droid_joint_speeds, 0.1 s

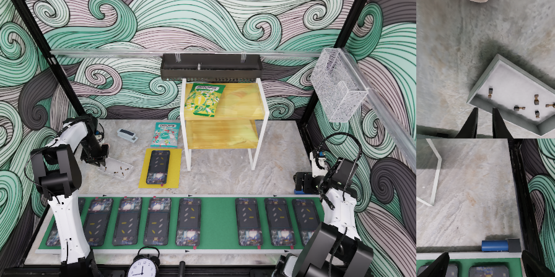R joints -32 75 46 -24 -22 -25, 314 -432 142, 69 1 -72, 0 -100 -1, 89. L joints 13 134 112 -70 -1 1, 438 395 45, -2 1 -100, 18 -98 -2, 17. Camera -130 -60 887, 65 -1 -76, 0 -100 1

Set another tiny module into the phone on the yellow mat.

[0.00, 0.00, 0.00, 0.00, 0.00, 0.00, 0.03, 0.00, -0.04, -0.06, 0.05, 0.01, -0.02, 0.82]
